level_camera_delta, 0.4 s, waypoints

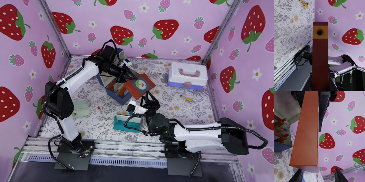R 53 642 401, -19 -4 98, 40 -92 3, 48. L -7 631 494, 89 39 -22, 41 -91 3, 20. Camera 911, 1 83 56, 100 -1 0

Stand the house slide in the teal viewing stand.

R505507488500501497500 L500497499501501499480
